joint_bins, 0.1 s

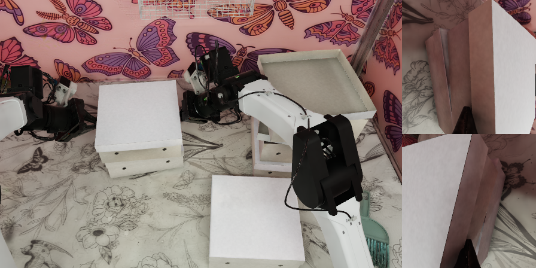R joints 29 136 119 -37 -26 22, 485 43 120, 25 64 -73, 34 -76 -55, 0. L joints 8 111 78 -30 41 -15, 456 254 124, 44 -61 -66, 3 -72 69, 0. Camera -117 1 803, 62 -1 -78, 0 -100 1

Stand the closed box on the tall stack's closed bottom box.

127 125 127 126 127 127 0 130 127 130 123 130 131 0
